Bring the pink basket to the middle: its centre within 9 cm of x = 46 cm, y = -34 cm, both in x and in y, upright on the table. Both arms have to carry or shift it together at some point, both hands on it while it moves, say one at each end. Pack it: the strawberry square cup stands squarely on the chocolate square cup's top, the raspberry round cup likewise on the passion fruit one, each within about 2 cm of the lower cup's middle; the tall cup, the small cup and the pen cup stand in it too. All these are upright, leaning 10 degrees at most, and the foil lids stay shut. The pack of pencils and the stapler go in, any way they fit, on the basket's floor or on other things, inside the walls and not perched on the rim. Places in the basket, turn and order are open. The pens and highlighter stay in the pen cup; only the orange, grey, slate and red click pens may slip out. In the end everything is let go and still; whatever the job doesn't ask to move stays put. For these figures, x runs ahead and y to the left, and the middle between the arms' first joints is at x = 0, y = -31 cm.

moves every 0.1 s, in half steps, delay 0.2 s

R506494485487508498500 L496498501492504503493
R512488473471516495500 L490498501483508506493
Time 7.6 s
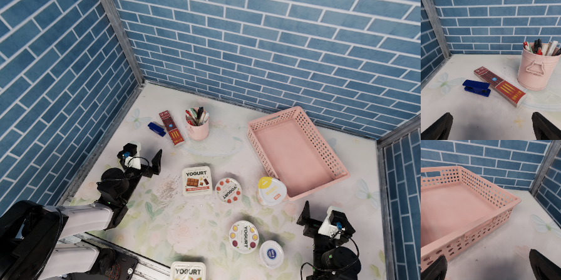C561 R590664279533526591594487470092 L440660329523519595597501476093

R488438477477518480500 L473456515489506504460
R462404487481518468500 L459422530498504501460
R415436492476510459500 L459420530501502502460
R393474489466508454500 L465434527501500502477
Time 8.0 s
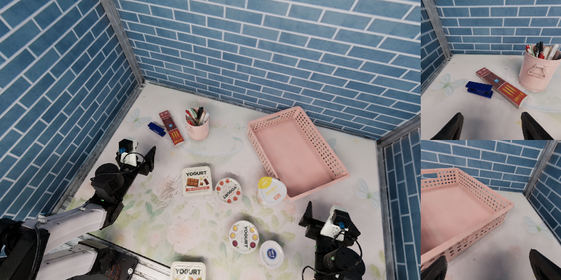C561 R588655278537526589592481467092 L436654331524520595597501476059

R379514485460508450488 L484474514495502504488
R383516484461508446488 L495496504495504504500
R384508486468510441476 L502506499495504504500
R386498487474508439482
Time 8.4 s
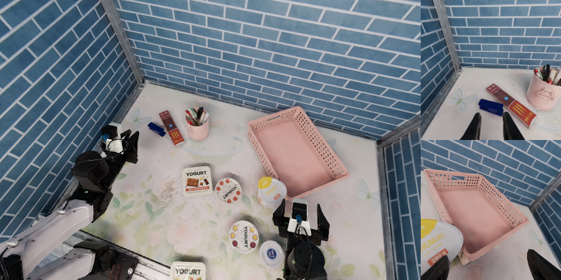C561 R562649279534529589589459480084 L431643336522517596597500477027

R384494488477508438474 L498496501
R386492487479506437482 L499494503
R385492490481506437473 L499492503
R384494488483504436482 L499490503
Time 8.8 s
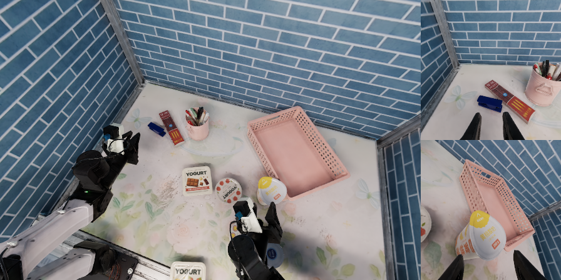C561 R536651279536533587574432495051 L431644335523520595597500476027

R384500488482502434488 L499490503
R384504488484500432500 L498492501
R389510488484498432500 L500494500
R391514488485498429500
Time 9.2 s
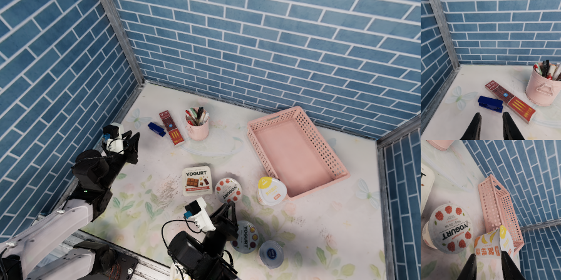C561 R510652279540531586551414507027 L431644336523519595597501476027

R396514490489496434500
R399512494492496439500
R417504496497496453500
R429496501501496464500
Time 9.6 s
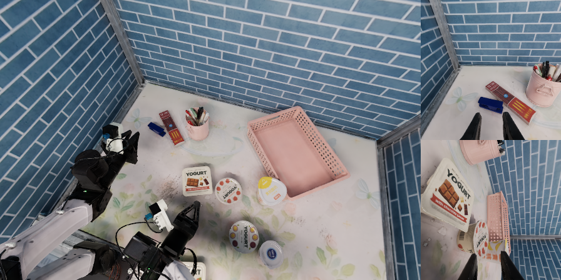C561 R485658280544527586527405516027 L431643336523519595597502476027

R468486498504496473500
R495482497503498478500
R511484496504500480500
R510486499505500484500
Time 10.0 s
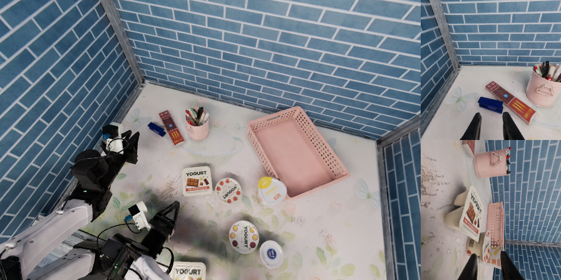C561 R472660280544524586516403519027 L431643336523519595597502476027

R506488500506500487500
R506492500504500488500
R503494501505500490500
R501494502504498494500
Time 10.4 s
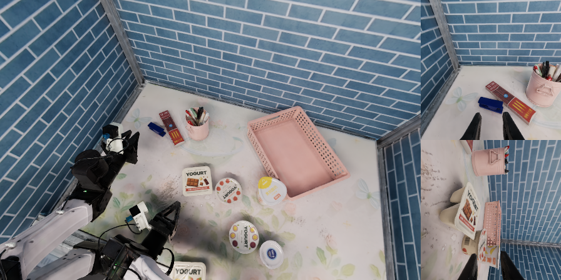C561 R473659280545522586512402518027 L431643336523519595597502476027

R500496500
hold
R500496500
R500494500
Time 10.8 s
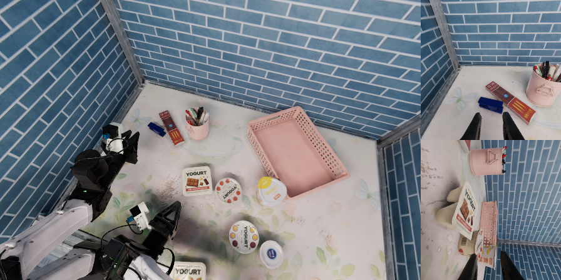C561 R473659280546518587509402516027 L431643336523519595597502476027

R502494499
R500492500
R500488500
R500486500
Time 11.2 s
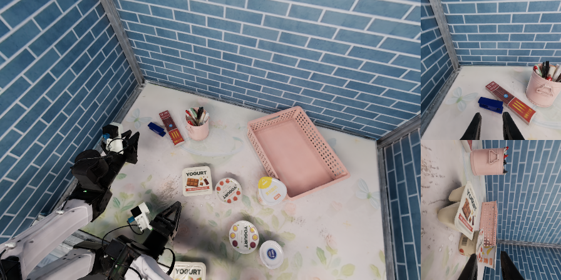C561 R473660280546518587507402517027 L431643336523519595597502476027

R500486500
R500492500
hold
R500504500
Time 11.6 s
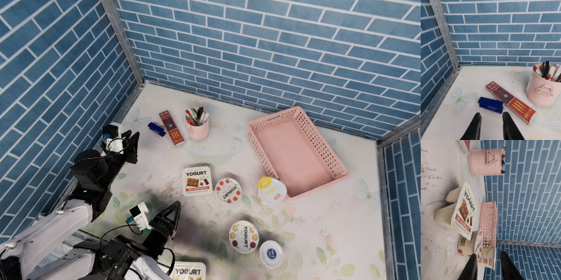C561 R473658280545518587509402516027 L431643336523519595597502476027

R500504500
R500504500
R500504500
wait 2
R493526511501500504500
R489550523504498507500
R495576529
R502588533503500501500
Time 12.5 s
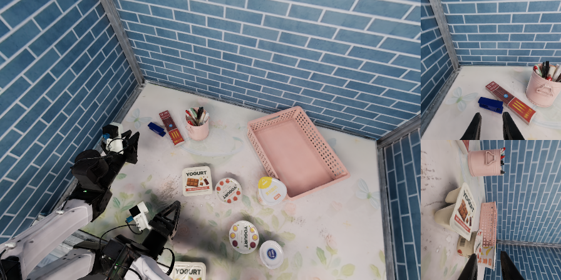C561 R472659280545518588509402516027 L431643336523519595597502476027

R506568542
R506556544503502503500
R511552540
R513542538
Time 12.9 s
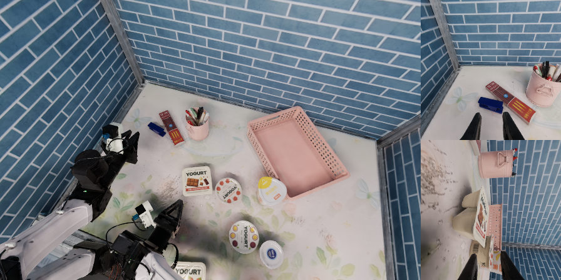C561 R473669284544518588509402516027 L431643336523519595597502476027

R516530537
R520516535501502502500
R511502528
R500492519503500509500
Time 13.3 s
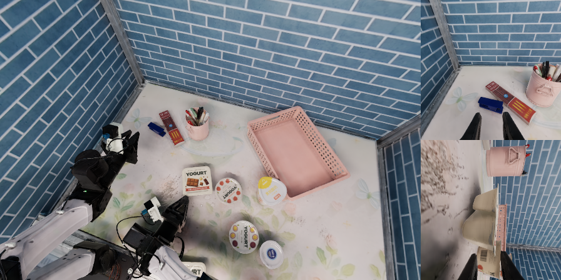C561 R477676288545518587505402517027 L431643336523519595597502476027

R497494509503498508500
R496494506503498508500
R496494506501498508500
R496492506501500508500
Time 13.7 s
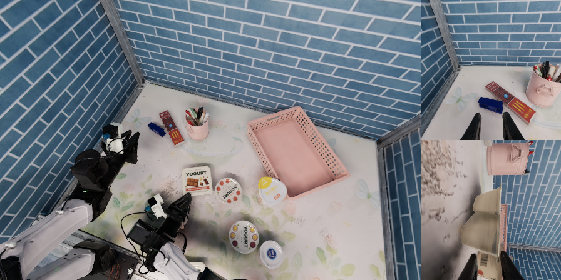C561 R479677290546517587505402517027 L431643336523519595597502476027

R497492505500500506474
R499490504502500506474
R499492503501500504491
hold
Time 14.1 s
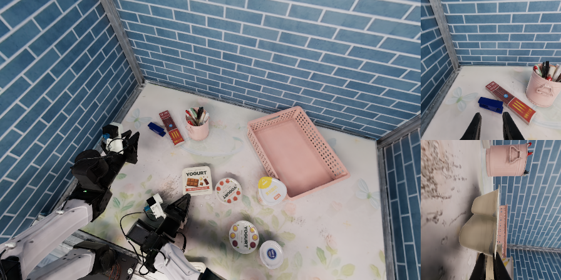C561 R478676291545517587507402516006 L431643336523519595597502476027

hold
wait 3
R492484507498498501499
R482464515497496499499
R483438531496492501499
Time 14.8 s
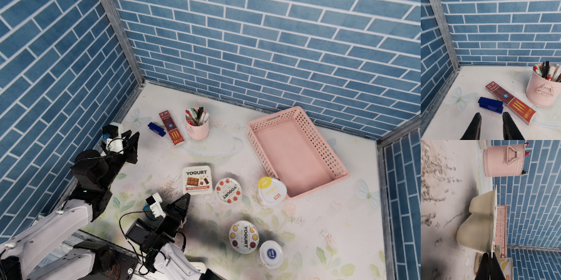C561 R478675291545518587508402516002 L431643336523519595597502476027

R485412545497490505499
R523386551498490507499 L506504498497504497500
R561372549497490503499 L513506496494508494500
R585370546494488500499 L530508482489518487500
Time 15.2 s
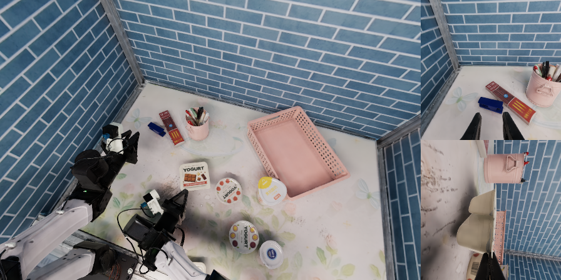C561 R477669295541523588507403522002 L431643336523519595597502476027

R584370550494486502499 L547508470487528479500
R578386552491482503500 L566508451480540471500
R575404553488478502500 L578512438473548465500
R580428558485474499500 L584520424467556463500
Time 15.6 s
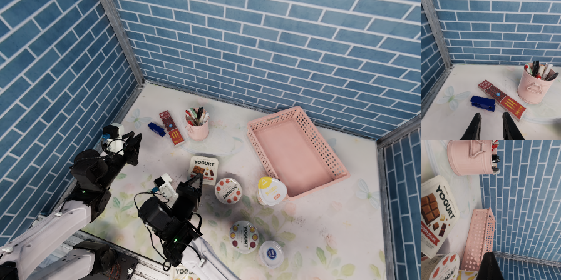C561 R492647302538526589510403524000 L434643334532520593595495469027

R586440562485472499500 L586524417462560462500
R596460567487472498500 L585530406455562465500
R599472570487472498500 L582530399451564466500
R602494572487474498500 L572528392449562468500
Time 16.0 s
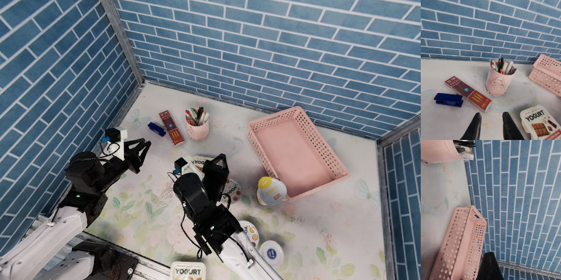C561 R510631312531530590511405528000 L445641325557522579582476448027

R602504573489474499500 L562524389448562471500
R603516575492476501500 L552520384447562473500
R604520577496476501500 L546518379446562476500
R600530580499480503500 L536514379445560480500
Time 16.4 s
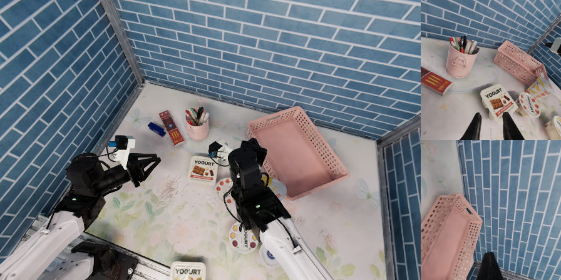C561 R533628323527537589510407535000 L455644311580526554560452435027

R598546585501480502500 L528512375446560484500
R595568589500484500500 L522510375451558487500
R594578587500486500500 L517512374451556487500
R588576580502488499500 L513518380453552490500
